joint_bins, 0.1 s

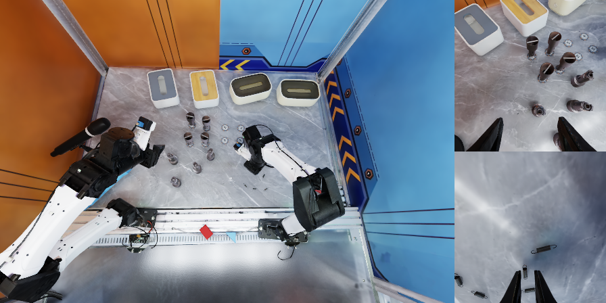R joints 29 101 60 -53 2 -26, 252 -179 28, -1 -6 -100, 81 -58 3, 16. L joints -24 50 51 -46 -3 -3, 242 205 214, 66 -24 -71, -34 -94 0, 59. Camera 15 -35 849, 34 -2 -94, 9 -99 5

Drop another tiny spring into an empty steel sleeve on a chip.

128 128 128 128 128 128 44 128 128 128 128 128 128 164
